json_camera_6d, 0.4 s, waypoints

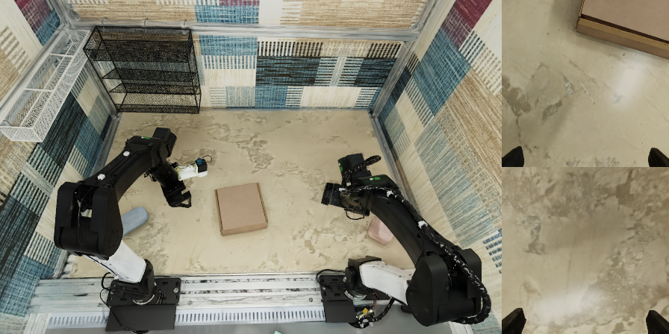R 289 112 879, 7 26 96, 96 25 -14, 92. L -215 84 882, 25 55 80, 42 68 -60, 91. Camera 882, 3 -57 -82
{"right": {"position": [0.289, 0.112, 0.879], "rotation": [0.281, -0.932, 0.227, 0.957, 0.255, -0.138], "gripper": 0.092}, "left": {"position": [-0.215, 0.084, 0.882], "rotation": [0.870, -0.489, 0.060, 0.423, 0.679, -0.600], "gripper": 0.091}}

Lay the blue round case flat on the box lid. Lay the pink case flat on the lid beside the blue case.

{"right": {"position": [0.437, 0.119, 0.873], "rotation": [0.511, -0.809, 0.290, 0.854, 0.439, -0.279], "gripper": 0.092}, "left": {"position": [-0.361, 0.096, 0.851], "rotation": [0.833, -0.536, 0.141, 0.533, 0.706, -0.467], "gripper": 0.092}}
